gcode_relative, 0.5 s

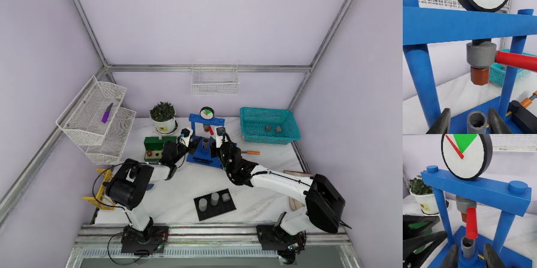R 363 -12 250, 94 29 -20, 29 -96 0, 29. L 417 75 195, 76 -65 1, -65 -76 0, 39. Camera -117 57 869, 63 -1 -77, -1 -100 0

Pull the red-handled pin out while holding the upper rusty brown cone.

T1 G91 G1 X-0.1 Y-0.1 Z0.1 A0.0 B-0.1 C-0.1 S28.3
T2 G91 G1 X3.6 Y-6.6 Z-13.2 A0.0 B-0.6 C-1.0 S40.4
